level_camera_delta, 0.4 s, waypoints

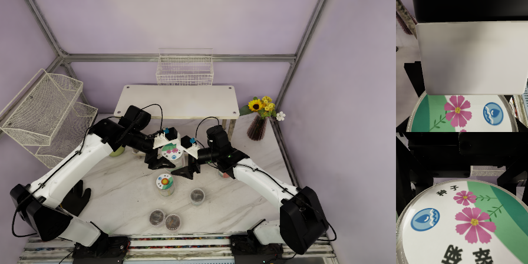R -77 618 370, -96 26 -2, -3 0 100, 93. L -85 589 374, 76 65 1, 2 -1 -100, 82. Camera 885, 1 77 64, 100 -1 0

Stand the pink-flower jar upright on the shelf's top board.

R497505505498502500500 L500500501500500500495
